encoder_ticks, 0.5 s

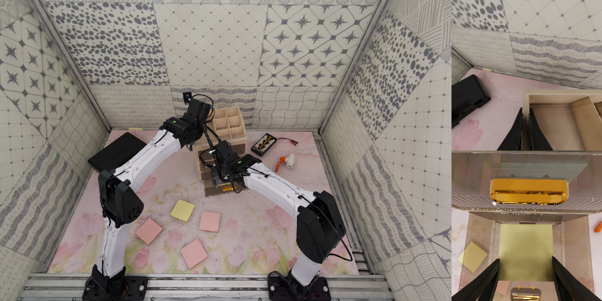R joints 40 98 82 -43 15 22, 357 -61 159, 53 12 -84, 23 -97 0, 74. L joints -34 125 129 -44 -40 -27, 530 79 273, 83 19 -52, 22 -97 -1, 9. Camera -114 -55 872, 64 0 -77, 0 -100 1
2507,3163,2977,1562,2217,2296,74,1660,3467,3512,1543,1594,1737,9

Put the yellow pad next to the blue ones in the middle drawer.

2494,3202,2986,1556,2195,2300,33,1657,3466,3512,1543,1593,1738,3
